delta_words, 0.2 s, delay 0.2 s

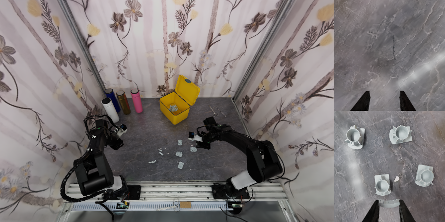R 212 837 397, -41 91 7, 18 1 98, 28. L -302 819 397, 19 94 28, 82 0 -57, 41. Camera 897, 1 77 63, 100 -1 0

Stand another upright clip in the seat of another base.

R right 34 down 22 near 15 ccw 5 tipleft 2 close 5 L open 1
